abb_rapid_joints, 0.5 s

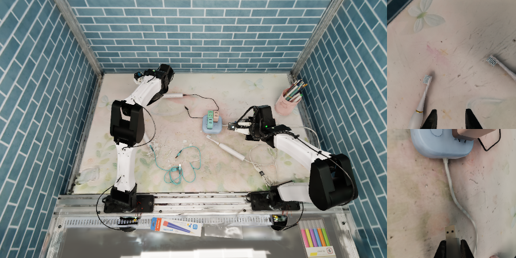R joints 16 76 40 -16 -1 -70, 321 -206 93, 57 19 -80, 82 -12 56, 15. L joints -17 128 111 -67 -37 -59, 466 267 115, 26 55 -79, 73 -65 -21, 30. Camera -157 50 930, 49 -2 -87, -2 -100 1
T_ROB_R: MoveAbsJ [16.3,76.0,39.6,-15.9,-1.3,-69.6], vmax, fine, tool0;
T_ROB_R: g_MoveTo 14.6;
T_ROB_L: MoveAbsJ [-16.8,128.0,111.3,-66.7,-37.5,-59.3], vmax, fine, tool0;
T_ROB_L: g_MoveTo 29.6;

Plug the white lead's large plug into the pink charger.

T_ROB_R: MoveAbsJ [30.3,86.2,56.7,-24.7,16.9,-81.7], vmax, fine, tool0;
T_ROB_R: g_MoveTo 0.0;
T_ROB_L: g_MoveTo 29.5;
